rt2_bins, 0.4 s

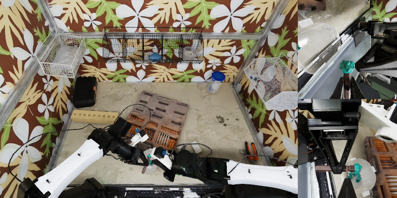R 103 38 192, 31 80 -51, 93 -36 0, 2. L 101 78 186, -28 -75 -60, -24 -55 80, 10. Camera -116 60 885, 63 0 -78, 0 -100 0

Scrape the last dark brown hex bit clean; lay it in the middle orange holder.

0 129 130 117 120 131 128 255 129 128 128 128 128 129 255
